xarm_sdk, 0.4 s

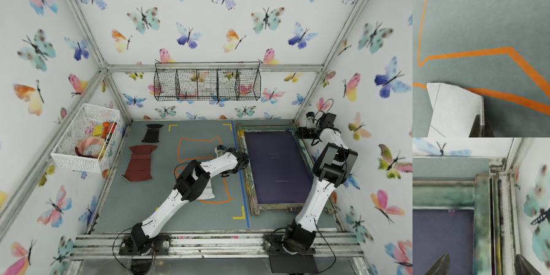R 560 -531 88, 67 1 -74, 1 -100 -1, 66. L 365 17 28, 43 55 -71, 16 -82 -55, 2. Camera -112 48 870, 63 0 -78, -1 -100 0
right.set_servo_cartesian([560.1, -531.4, 87.5, -179.6, -42.0, 0.5])
right.set_gripper_position(603)
left.set_servo_cartesian([365.0, 17.3, 28.3, -142.5, -26.3, -8.1])
left.set_gripper_position(21)

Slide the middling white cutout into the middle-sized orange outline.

right.set_servo_cartesian([560.1, -531.3, 87.4, -179.7, -42.0, 0.5])
left.set_servo_cartesian([361.1, 20.2, 26.4, -141.5, -25.1, -8.5])
left.set_gripper_position(0)
